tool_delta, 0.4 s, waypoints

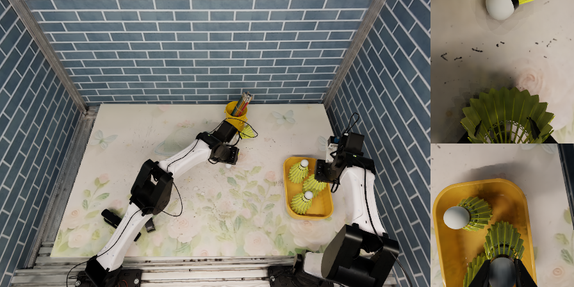R 378 777 413, 8 92 39, 98 -1 -18, 25. L 70 903 553, 36 88 30, 90 -25 -34, 47. Camera 926, 1 82 57, 100 -1 0

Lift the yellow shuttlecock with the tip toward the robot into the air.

R499500501501499500518 L499499500500500500493
